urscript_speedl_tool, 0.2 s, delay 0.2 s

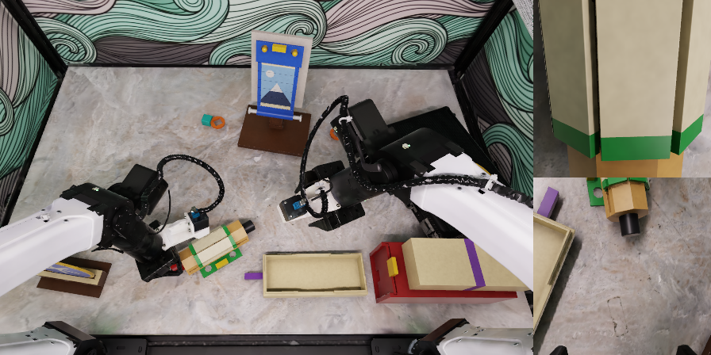R 81 560 238, -51 86 4, -38 -27 89, 61. L -175 671 155, 31 94 -14, 50 -29 -82, 24. Camera 708, 1 88 47, 100 -1 0

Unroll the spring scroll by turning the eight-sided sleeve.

speedl(in_tool([0.016, 0.038, 0.137, -0.06, 0.14, -0.20]), a=5) # right
rq_move(93) # right
speedl(in_tool([-0.001, -0.015, -0.007, -0.46, 0.01, -0.10]), a=5) # left
rq_move(255) # left
